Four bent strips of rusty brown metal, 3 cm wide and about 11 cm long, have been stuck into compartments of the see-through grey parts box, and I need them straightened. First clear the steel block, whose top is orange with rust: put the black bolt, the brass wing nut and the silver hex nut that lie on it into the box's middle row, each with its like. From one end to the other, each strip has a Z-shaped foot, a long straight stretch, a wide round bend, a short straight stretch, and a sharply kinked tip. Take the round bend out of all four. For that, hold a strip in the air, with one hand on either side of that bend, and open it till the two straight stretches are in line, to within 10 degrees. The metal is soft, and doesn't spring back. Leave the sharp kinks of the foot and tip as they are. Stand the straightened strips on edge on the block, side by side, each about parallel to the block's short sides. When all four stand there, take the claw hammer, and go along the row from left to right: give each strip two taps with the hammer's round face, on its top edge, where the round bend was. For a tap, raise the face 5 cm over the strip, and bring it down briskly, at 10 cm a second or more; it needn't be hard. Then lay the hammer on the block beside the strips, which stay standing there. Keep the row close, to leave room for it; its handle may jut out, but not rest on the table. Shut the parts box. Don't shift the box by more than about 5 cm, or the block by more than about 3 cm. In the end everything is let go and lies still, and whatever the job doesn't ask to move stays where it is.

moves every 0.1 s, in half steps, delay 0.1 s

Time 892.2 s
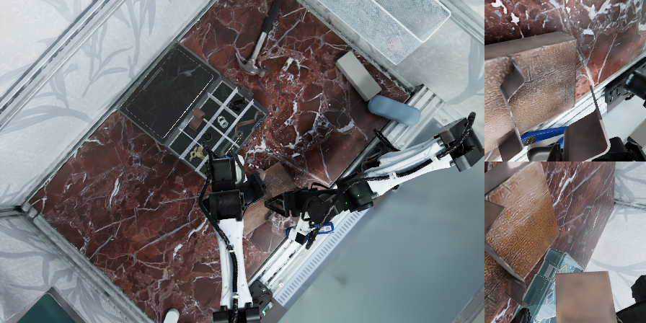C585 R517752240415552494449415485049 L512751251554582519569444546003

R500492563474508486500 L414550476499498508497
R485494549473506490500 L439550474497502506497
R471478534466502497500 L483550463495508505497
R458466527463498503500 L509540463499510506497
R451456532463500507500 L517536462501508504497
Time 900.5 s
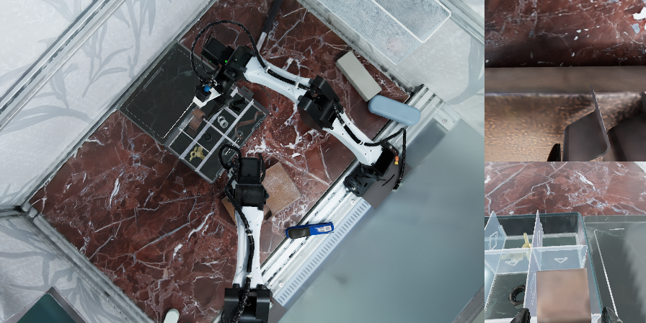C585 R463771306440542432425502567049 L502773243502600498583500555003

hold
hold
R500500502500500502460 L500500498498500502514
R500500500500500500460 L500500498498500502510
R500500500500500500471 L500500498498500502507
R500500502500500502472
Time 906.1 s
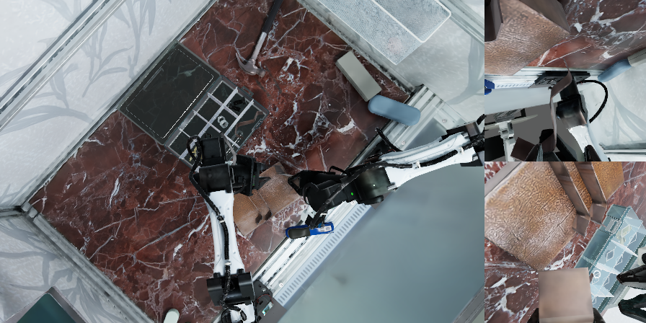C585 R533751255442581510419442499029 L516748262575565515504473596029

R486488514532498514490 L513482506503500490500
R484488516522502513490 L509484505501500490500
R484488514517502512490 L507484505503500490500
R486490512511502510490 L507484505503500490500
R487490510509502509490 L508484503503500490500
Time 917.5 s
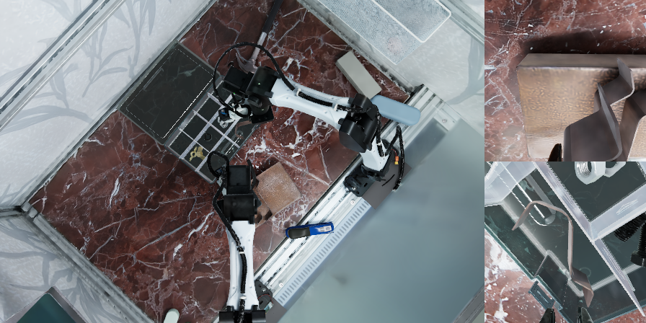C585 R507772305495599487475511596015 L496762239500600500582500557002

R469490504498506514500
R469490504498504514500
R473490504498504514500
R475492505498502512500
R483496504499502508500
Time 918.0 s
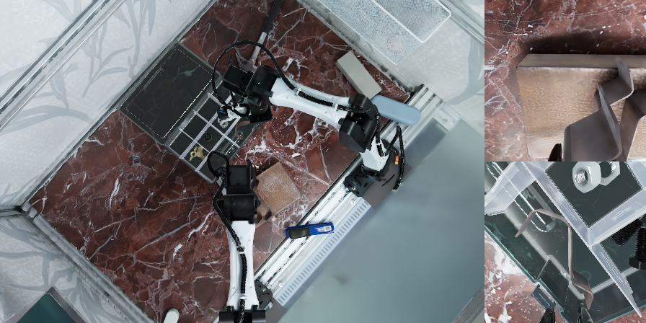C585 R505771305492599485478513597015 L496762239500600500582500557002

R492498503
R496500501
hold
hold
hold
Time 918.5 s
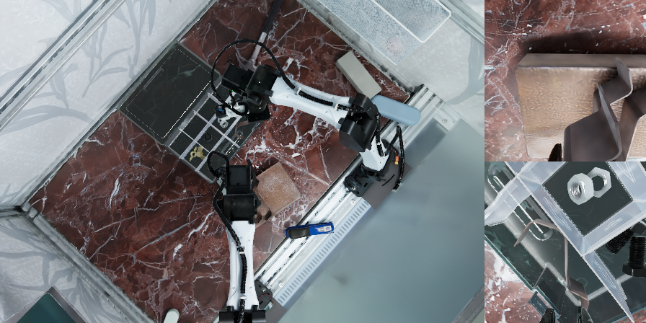C585 R503771305489598485478512597015 L496762239501600500582499557002

R500512498505500495500 L501512504
R497524496509500491500 L503522508
R495538495509500491500 L503538508
R493548493511498493500 L503548506
R495548491509498495500 L502554498
R499548490507498495500 L503554494
R501536494505498495500 L503538494
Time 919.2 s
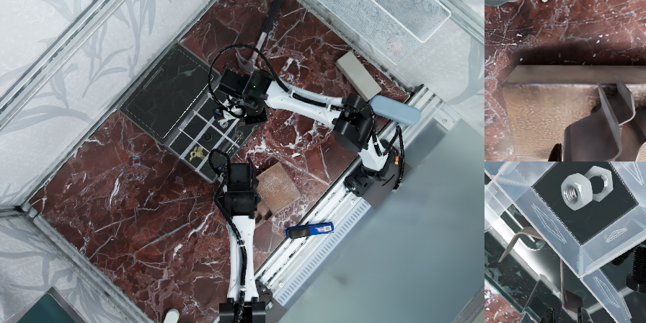C585 R502777305491599488479510597015 L497768241501600501582499557002

R501534494504498497500 L503534494498500502498
R503532492504498497500 L501530494
R505532491503498494500 L500534488
R505526491503498494500 L498530486
R506526489503496494500 L498524488
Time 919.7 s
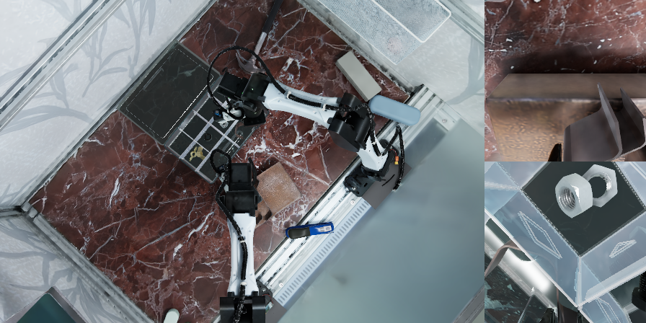C585 R501781305491599488480510597015 L497773241501600501583499556002

R505530491505496495500 L498516488
R506536489505496495500 L498514488
R503534490504498497500 L498514486494500501498
R503528494 L498514484494500501498
R503522496 L498510486
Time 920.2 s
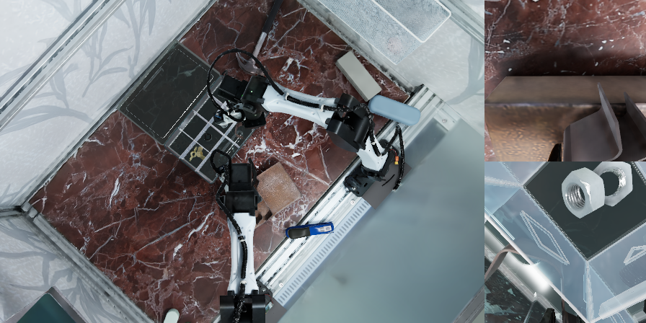C585 R502783304492599488479510597014 L497774241501600501583499556002

R500518498504498497500 L499506490
R500518498504498497500 L499502496
R500518498504498497494
R500518498504498497494
R500514498
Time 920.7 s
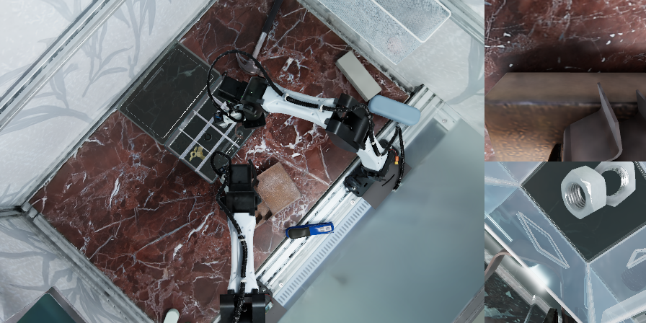C585 R502785304492599489479510597009 L497776240501600499583500556002

R502506498
hold
hold
hold
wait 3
R500500502500500500494 L500500500500500500514
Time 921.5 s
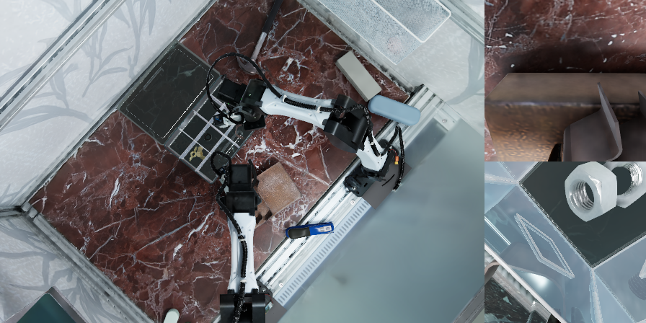C585 R502786303494599490479509597006 L497776240500600499583500556002

R500498502500500500494 L500500500500500500511
L500500500500500500509
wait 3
R502488498 L500488498
R502478498498502498499 L501478496498500500500
R501452494498506498499 L500452498
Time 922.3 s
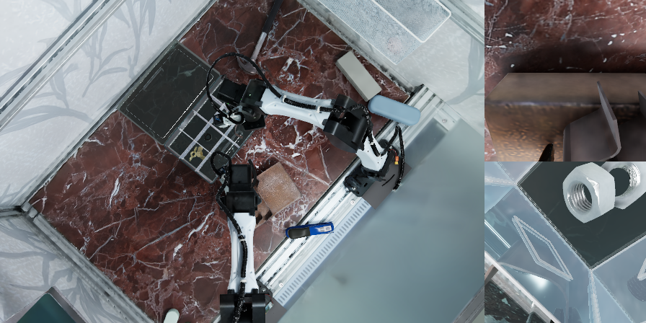C585 R502786303494599490479508597003 L497776239500600499583500556013

R497424492498508498499 L499428504
R493400489500510500499 L500422512512500498500
R496390485500510500499 L500430512519500494500
R496390483498510502499 L500448516532502488517
R496392485498512502499 L498456530543504482517
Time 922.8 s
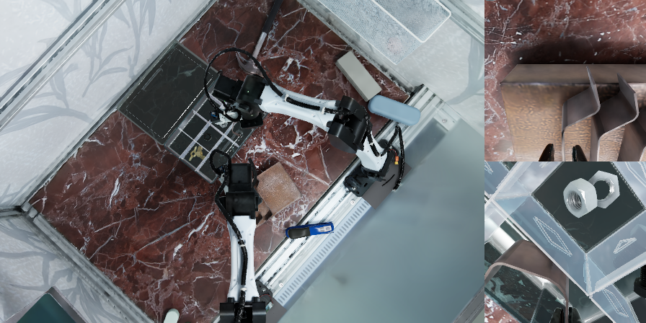C585 R500776303494599491483508598003 L497767240501600501583499556017

R492400485491516509499 L494466546552506477509
R490412481484520512499 L489466569558508475500
R494426473472526514499 L489464583564512474500
R490426472463532521499 L492460588566514475500
R485422474458534527499 L494456588566516475500
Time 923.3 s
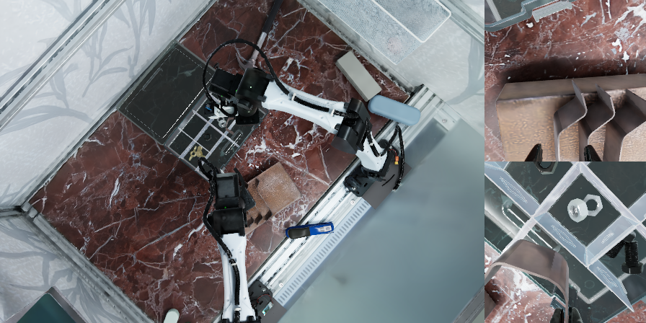C585 R496763302488598487493512599003 L494766244512596524581477554029

R485416480456538528499 L494448590568516477500
R485404480455538532499 L494444592570518477500
R483394478457538535499 L492440590569518479500
R487390476457536537499 L492436590571518479500
R491394477455536534499 L492434590571520479500
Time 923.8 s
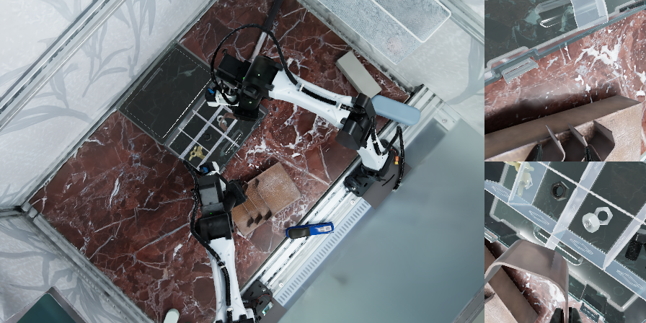C585 R494757300473591469514535593003 L492765254527584548577452542029

R493408479453536532499 L490434587571522479500
R492420483451536532499 L488436587569522481500
R490430485452536530499 L489442583567522481500
R488432486451534532499 L489442579565524480500
R483430488453534532499 L488438577565524480500
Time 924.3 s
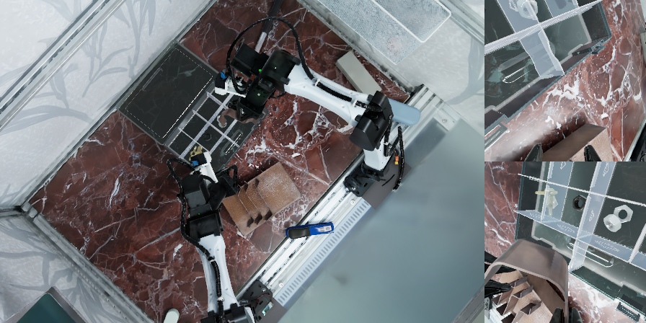C585 R494752299457579456532559574003 L489762265540562567571432521029

R483428488453532532499 L486432577565524482500
R481424491453532532499 L484426575565524482500
R483422494454530530499 L484418575567524485500
R485422494452530530499 L479406578567526485500
R484422496452530528499 L476400575568526487500
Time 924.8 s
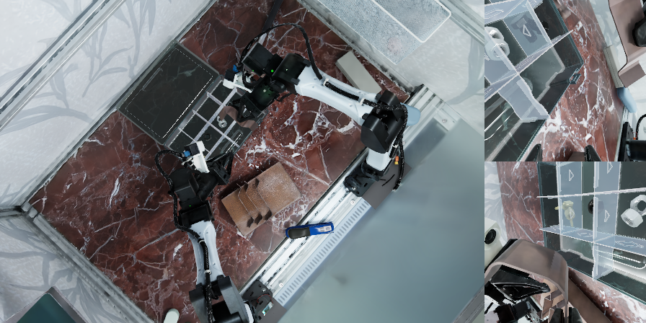C585 R494752298442563449544577545003 L486763276553539575560420499029

R487422494452528528499 L474396573566526489500
R484420498452526528499 L475400565564526488500
R486420498454524526499 L476404559560528490500
R488418500458522527499 L477406551557526494500
R490418499470514526499 L484416532549522498500
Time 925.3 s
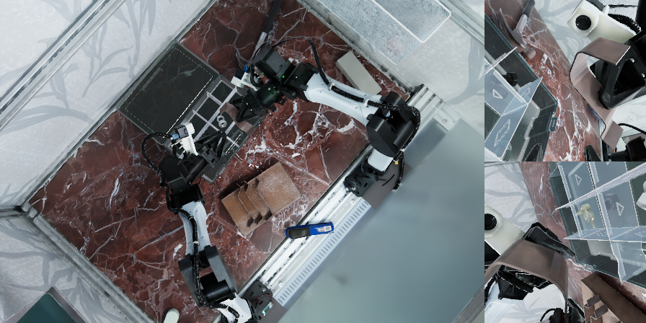C585 R493752297429546447550586509003 L482756291563513576548416474029

R490416501476510525499 L485420522544520502500
R492418501478508525499 L488424517540518503500
R496424499481508524499 L483432518538516503500
R500430498487504522499 L485444508532512504500
R500428498491502523499 L485452504529510506500
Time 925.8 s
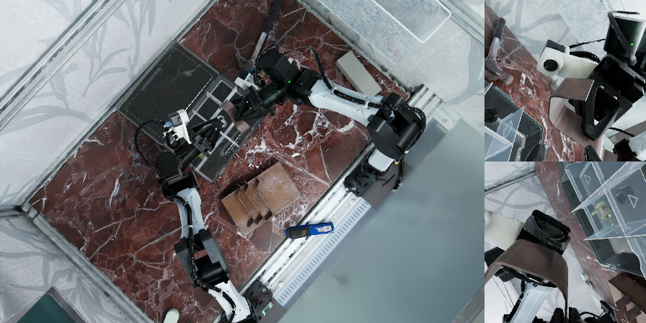C585 R491751298422536448549586486003 L479750297570498572540418458029

R500426498493502523499 L485452504529510506500
R504430497491502521499 L485452506529510506500
R504432497491502521499 L485454506529510506500
R504432497495500522499 L486460500525508507500
R504434497499500522499 L486462498525506509500
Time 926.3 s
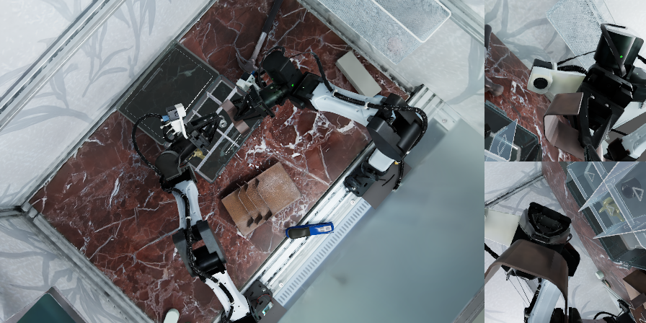C585 R491750298419530449548584475003 L478748300573491568535420451029

R504436497501498522499 L486466496523504509500
R504436497503496521499 L487468494523504509500
R504436497505496521499 L489472492519502511500
R506438497507496521499 L489474490519502511500
R506438497509494521499 L489474490519500511500
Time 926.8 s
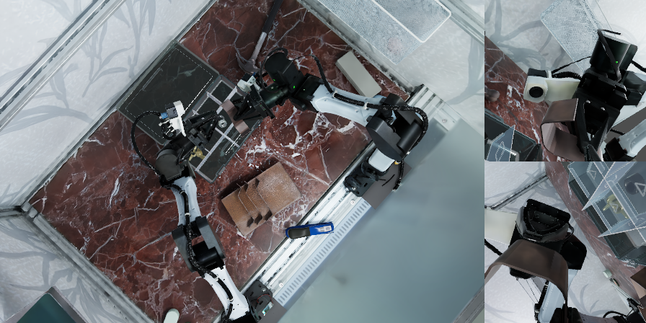C585 R491750298418528450547583470003 L478747301574488566534421448029

R506440497510494519499 L489472490519500511500
R504446497510494517499 L491476493517500510500
R503462496508496513499 L495482495511500508500
R498482500505498509499 L500492498507500505500
R498496502
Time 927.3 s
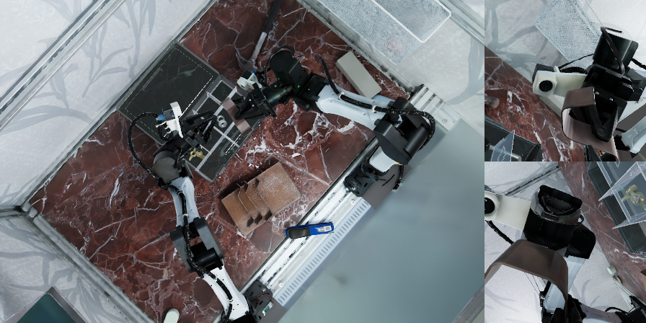C585 R492742297417523449540587473003 L476744300575487565536426443029

hold
R500504502
R500506502
R500506502
R500506502
